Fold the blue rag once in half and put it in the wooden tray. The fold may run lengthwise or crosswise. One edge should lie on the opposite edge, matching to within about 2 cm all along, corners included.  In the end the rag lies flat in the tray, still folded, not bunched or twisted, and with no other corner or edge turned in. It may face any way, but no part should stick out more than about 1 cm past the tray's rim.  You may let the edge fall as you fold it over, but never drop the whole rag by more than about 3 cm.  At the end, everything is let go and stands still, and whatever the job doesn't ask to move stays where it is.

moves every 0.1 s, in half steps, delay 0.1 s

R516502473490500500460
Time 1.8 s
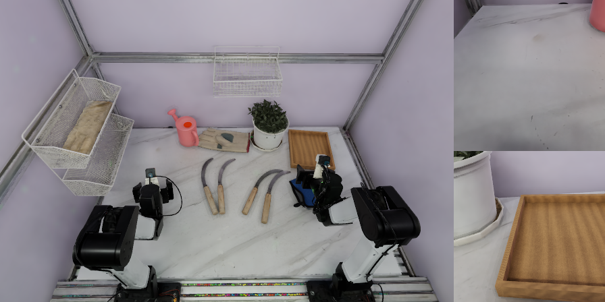C551 R586699393500523597600505499093 L429704375473536589596507526093

R531504449481498497460
R543502427473498496465
R534498442477496497485
R525512440471494496492
R524526430463492496500
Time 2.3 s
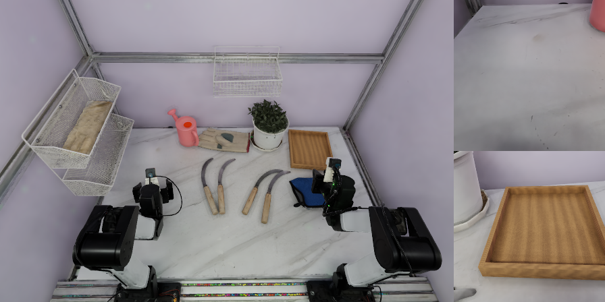C551 R593695384502531595600504496041 L429704375473536589596507526093

R533528414459492496500
R524524430465492497500
R521528426463490498500
R520532420457488498500
R528516415459488498500
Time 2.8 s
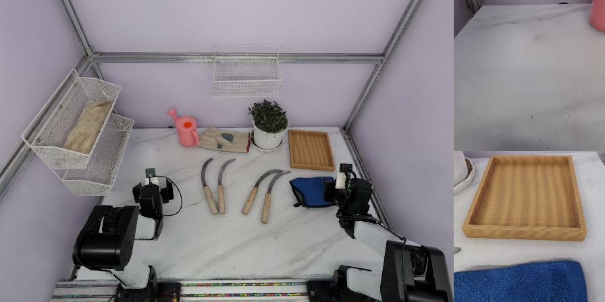C551 R602697371504548588600501495041 L429704375473536589596507526093

R518502433467488499500
R507498442472486500500
R502500449472486502500
R505494453476490502500
R502488461482490501500
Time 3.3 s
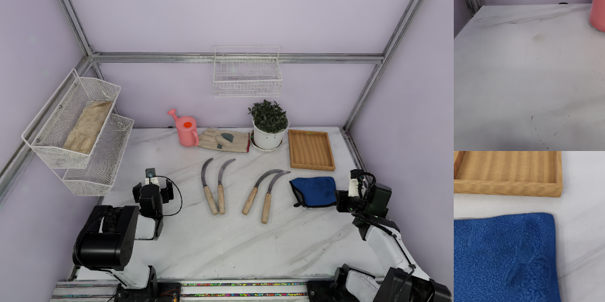C551 R608696360504561579600499496041 L429704375473536589596507526093

R499488466486490500500
R497488470488490502500
R498486476490490502500
R497482482492492501500
R498480484494492501500
